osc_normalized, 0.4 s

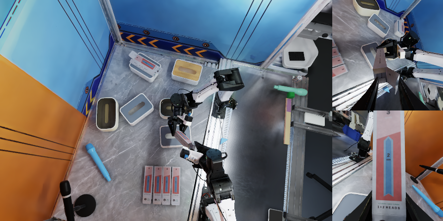R 235 -25 169, -12 99 -8, 86 15 49, 48. L 148 42 302, 48 -58 -66, -26 -81 53, 39. Camera 250 190 1299, 6 -28 -96, -98 -20 0

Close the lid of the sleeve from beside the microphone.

[0.000, 0.000, 0.000, 0.000, 0.000, 0.000, 0.21, -0.002, 0.103, -0.026, -0.008, 0.001, -0.011, 0.15]
